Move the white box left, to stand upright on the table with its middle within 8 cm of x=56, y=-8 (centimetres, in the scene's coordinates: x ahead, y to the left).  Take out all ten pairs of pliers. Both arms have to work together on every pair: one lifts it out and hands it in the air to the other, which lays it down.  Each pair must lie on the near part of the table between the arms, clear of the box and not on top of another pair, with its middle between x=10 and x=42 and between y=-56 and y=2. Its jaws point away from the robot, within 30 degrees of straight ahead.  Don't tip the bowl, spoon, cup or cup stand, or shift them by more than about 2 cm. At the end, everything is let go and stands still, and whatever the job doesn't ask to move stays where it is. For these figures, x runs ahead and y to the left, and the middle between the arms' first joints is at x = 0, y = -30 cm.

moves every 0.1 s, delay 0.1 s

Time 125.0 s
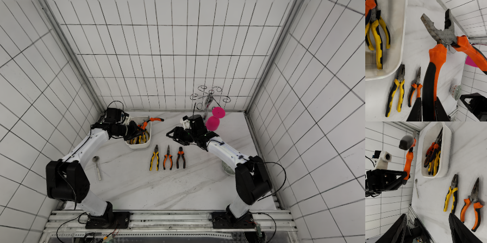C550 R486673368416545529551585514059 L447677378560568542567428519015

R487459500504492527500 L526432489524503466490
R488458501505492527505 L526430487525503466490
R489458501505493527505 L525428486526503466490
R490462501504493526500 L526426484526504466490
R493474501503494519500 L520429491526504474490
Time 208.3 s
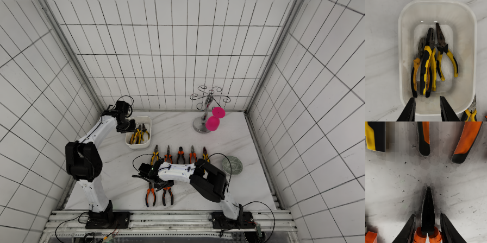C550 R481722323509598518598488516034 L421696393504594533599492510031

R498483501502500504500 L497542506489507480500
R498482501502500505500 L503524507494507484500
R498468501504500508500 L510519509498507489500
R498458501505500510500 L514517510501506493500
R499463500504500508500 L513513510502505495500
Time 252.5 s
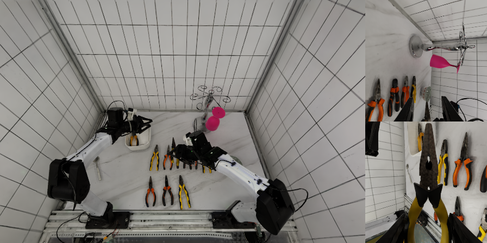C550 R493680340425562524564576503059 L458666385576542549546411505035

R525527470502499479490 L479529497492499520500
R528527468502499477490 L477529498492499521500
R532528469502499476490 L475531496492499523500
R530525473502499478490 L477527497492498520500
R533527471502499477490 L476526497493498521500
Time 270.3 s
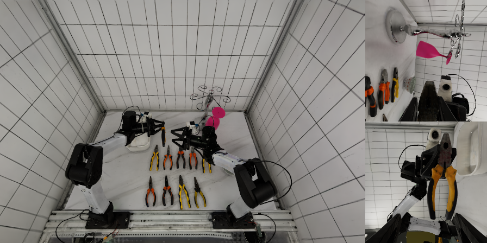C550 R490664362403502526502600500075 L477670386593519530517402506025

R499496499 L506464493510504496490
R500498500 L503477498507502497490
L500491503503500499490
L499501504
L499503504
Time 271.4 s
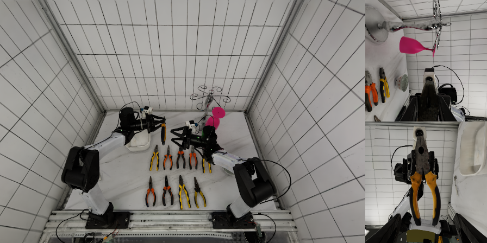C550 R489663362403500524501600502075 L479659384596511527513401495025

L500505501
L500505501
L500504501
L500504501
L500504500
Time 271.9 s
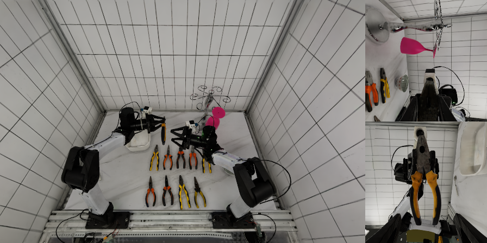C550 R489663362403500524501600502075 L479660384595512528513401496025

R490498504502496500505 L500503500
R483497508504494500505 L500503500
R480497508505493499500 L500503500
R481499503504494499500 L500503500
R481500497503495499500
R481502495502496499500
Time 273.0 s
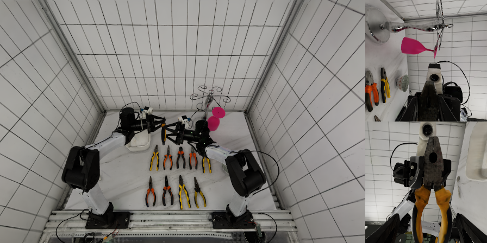C550 R481661367402499518500600507079 L479661385595512528513401497025

R486503499
R489504499
R492505499
R495505498
R496504498
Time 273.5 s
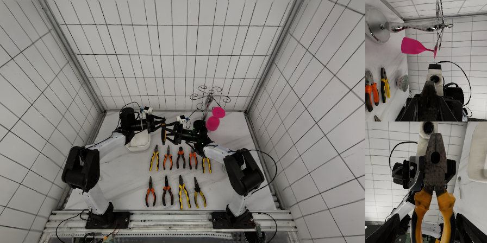C550 R478661367402498518500600507079 L479661385595512528513401497025

R496504498
R496504498
R496504498
R497503499
R499502500
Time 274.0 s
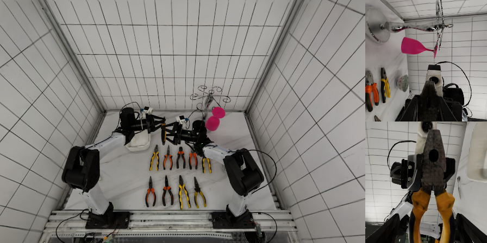C550 R477662366402499517500600507079 L479661385595512528513401497025

hold
hold
hold
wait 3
R500500500500500500460
R500500500500500500460
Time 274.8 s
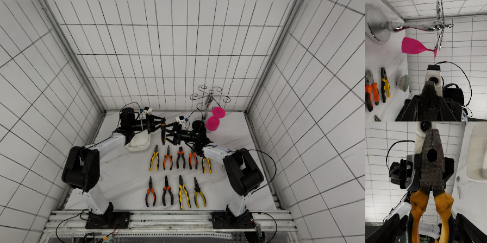C550 R477662366402500518501600507061 L479661384595512528513401497025

R500499500500500500460
R500498500500500500460
R500498500500500500460
R500498500500500500460
R500498500
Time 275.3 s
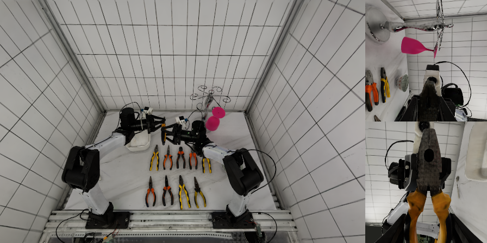C550 R477662367402500518501600507059 L479661384595512528513401497025

hold
hold
R500498500
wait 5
L500500500500500501516
L501500500500500501516
L500500500500500500514
R501494499503500502490
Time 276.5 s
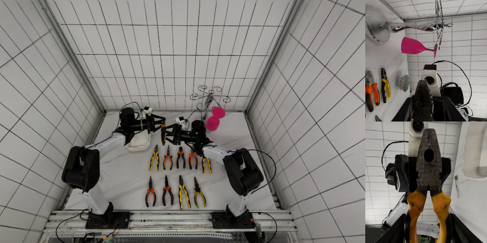C550 R477664367402502518503600504059 L479661384595512528514401496039

R501493499503500502490
R501493499503500502490
R514499496504499498490 L491498498
R528505493504499494490 L482497495
R533514481504499487490 L470501493499498505500
R535521471503499481490 L460504493499497511500
R524520470502497483490 L467505492499498512500
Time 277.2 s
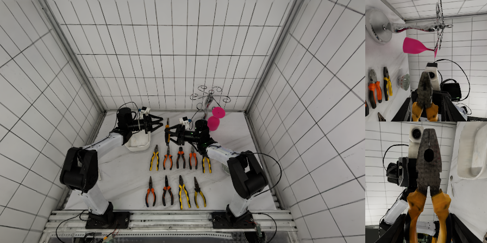C550 R485665365403510521512599506059 L472661384594515530517401496039

R521527467501496481490 L475510494499499516500
R523537466499497478490 L480516496499499520500
R521537470498497480490 L484515497499499518500
R524536467498498479490 L479519499498497520506
R526536466499498477490 L477524500497495522506
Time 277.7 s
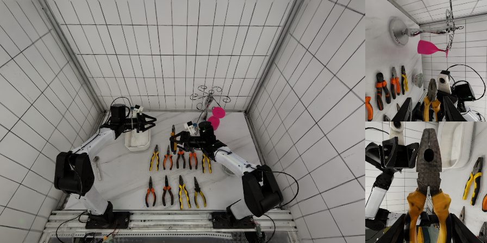C550 R491670355406530519532594510059 L465662384590532531535406495042

R523532469499498480490 L479522501497496520500
R525533466498497479490 L478525502497495521500
R527536464498497478490 L476529503496495523500
R524533466497497481490 L478528503496495521500
R526533463497497480490 L476530504496495522505
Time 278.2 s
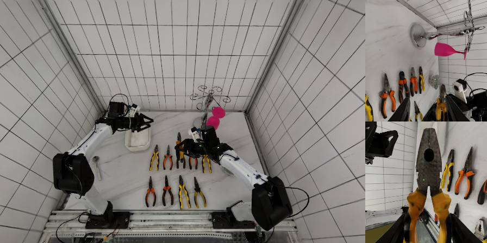C550 R500677347417551521554583511059 L459665385579551536556417495045

R528533462497496478490 L474531503495495524505
R525531466497496481490 L477528503496496521500
R528531464496497480490 L475528503496495522500
R532533463496497478490 L474529502496495523500
R529530466496497480490 L477526502496496521500
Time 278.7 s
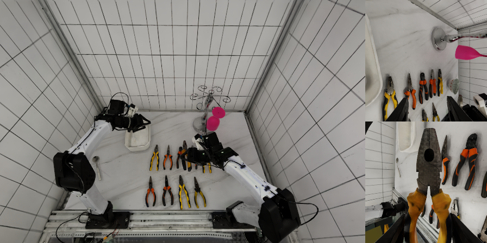C550 R509684338430568521571569513059 L451671386563567539574432499049

R532530465496497479490 L477525503496496522505
R535532464496497478490 L475526503496496523505
R532530466495498480490 L478524502496496521500
R535530465495498479490 L478525501496496522500
R538531465495498478490 L477526500496496523500
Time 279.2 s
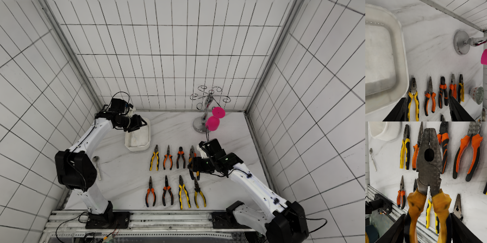C550 R519689330446581522584551515059 L444676388544580542587451503053

R536529467495498480490 L479523501496496521500
R539530465494498478490 L477523502496496522500
R541530464494498477490 L475523502496495524500
R538528466494498478490 L477521501496496522500
R541529465494499477490 L476522501496496523506
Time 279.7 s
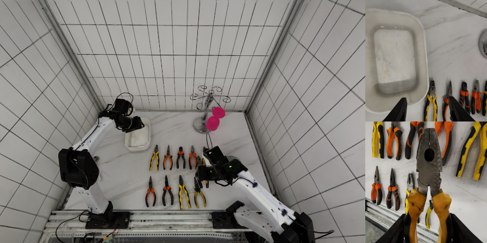C550 R530695321465591523593532516059 L438681390523588543596472506053

R544530465494499476490 L474522501497495524506
R541528467494500478490 L476520501497496522500
R541534468494500478490 L478518500497496519500
R539539470494500479490 L481517499496496517500
R537540471494501480490 L483516498496497514500
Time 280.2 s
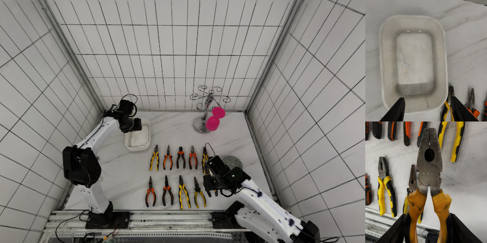C550 R540703313483596524597512519059 L432685391503590544599491510058

R530539477494502484490 L488514497496498511500
R522535484495503489490 L490512497496498508500
R516533489495503492490 L492511496496499506500
R512528492496502494490 L494511496496499505500
R509523494497502495490 L495512496495499505500
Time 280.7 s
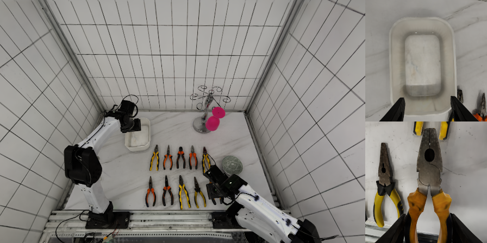C550 R545713309493597522598503518059 L430686391498590544599497511058

R509520494497502496490 L495511496496499505500
R510519492497502495490 L496510496496499504500
R511519491496502495490 L497505497497499502500
R512519490496502495490 L498502498
R511520490495501495490
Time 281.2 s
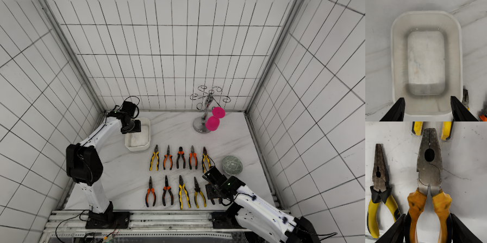C550 R545717310492597523598504518059 L429689390494591540599501512058

R511519489495501495490
R511516490495501495490 L500498501
R512513489495501495490 L500498501
R512511489495502495490
R512511488495501495490
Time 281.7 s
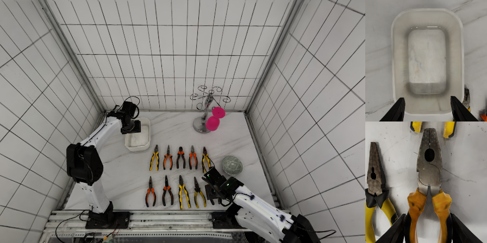C550 R544719311492597524598504518059 L429689390494592540599502512058

R512511488495501494490
R513511488495501494490
R512509489495501495490
R509506491496501496490
R507503494497501497490
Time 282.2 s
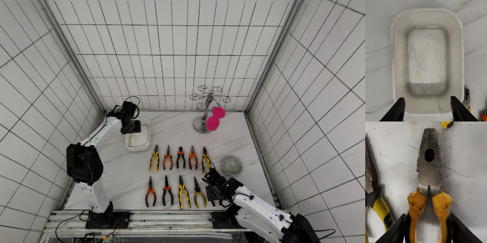C550 R546721309494598521598502518059 L429689390494592540599502512058

R504502496498501498490
R503501497
R501501498
hold
hold
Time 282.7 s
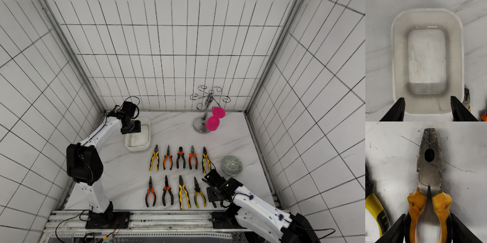C550 R547722308496598519599500517059 L429689390494592540599502512058

hold
hold
R500500501500500500518
R500500501500500500518
R500500501500499500517
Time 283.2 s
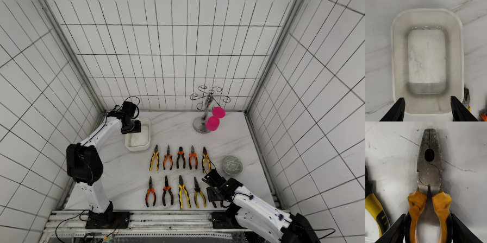C550 R548722308497598520599500516075 L429689390494592540599501512058

hold
hold
hold
hold
hold
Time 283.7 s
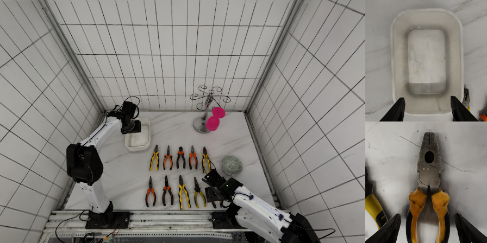C550 R547722308497598520599500517076 L429689390494592540599501512058

R499491499502500502500
R499481500504500503500
R499468499506500504500
R499457500508500505500
R501451498509500505500
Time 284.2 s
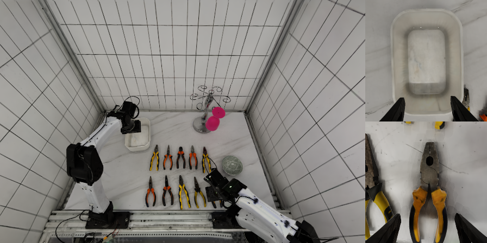C550 R546714309491596527598504518076 L429689390494592540599501512058

R503450496508501504500
R506459494506501502500
R506468494504502501500
R506483494
R505492495
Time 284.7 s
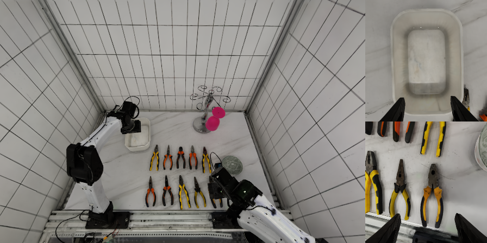C550 R546699309485592537598508519076 L429689390494592540599501512058

R504495496
R502495498
R501494499
R500494500
R500494500
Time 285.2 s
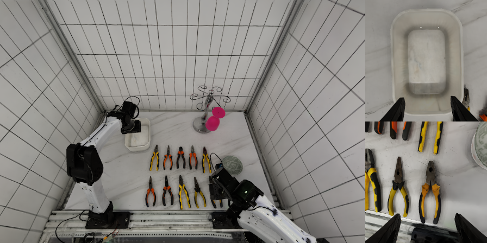C550 R547699308487592536598507518076 L429689390494592540599501512058

R500496500
hold
hold
hold
hold
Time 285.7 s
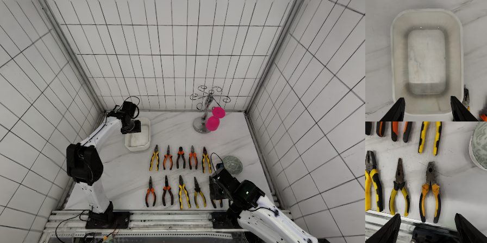C550 R547698308487592537598507517076 L429689390494592540599501512058

hold
hold
hold
hold
hold
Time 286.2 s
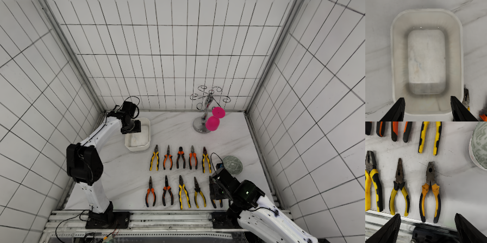C550 R547698308487592537598508517076 L429689390494592540599501512058

hold
hold
hold
hold
hold
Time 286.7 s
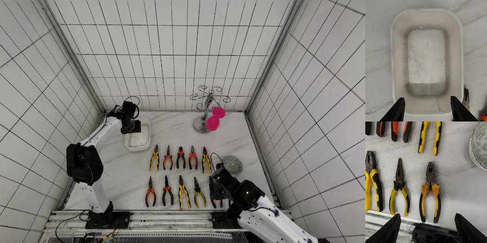C550 R547698308487592537598508517076 L429689390494592540599501512058

done
